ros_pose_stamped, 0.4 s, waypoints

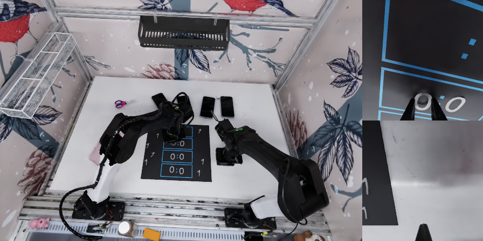R 207 -208 66, -1 0 -100, 1 -100 0, 0. L 323 25 19, 0 0 -100, 29 -96 0, 19. Camera -113 -13 872, 55 1 -83, 5 -100 2
right_pose: {position: {x: 0.2069, y: -0.2077, z: 0.0657}, orientation: {x: 1.000, y: 0.007, z: -0.005, w: 0.002}}
right_gripper: {position: 0.0000}
left_pose: {position: {x: 0.3226, y: 0.0251, z: 0.0192}, orientation: {x: -0.989, y: -0.147, z: 0.001, w: 0.001}}
left_gripper: {position: 0.0191}

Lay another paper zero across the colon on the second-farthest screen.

right_pose: {position: {x: 0.2071, y: -0.2078, z: 0.0657}, orientation: {x: 1.000, y: 0.006, z: -0.006, w: 0.001}}
left_pose: {position: {x: 0.3215, y: 0.0243, z: 0.0174}, orientation: {x: -0.989, y: -0.151, z: 0.001, w: -0.001}}
left_gripper: {position: 0.0155}
